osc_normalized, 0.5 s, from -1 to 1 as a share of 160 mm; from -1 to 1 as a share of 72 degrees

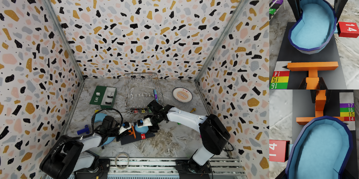R 210 -22 75, -13 48 -87, 97 26 -1, 68. L 190 96 58, 22 -83 -51, -97 -26 1, 16. Camera -110 67 870, 64 -1 -77, 1 -100 2

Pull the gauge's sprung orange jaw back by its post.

[-0.040, 0.230, -0.039, -0.008, 0.034, 0.024, -0.19, -0.128, 0.282, -0.012, 0.004, 0.013, -0.025, 0.98]
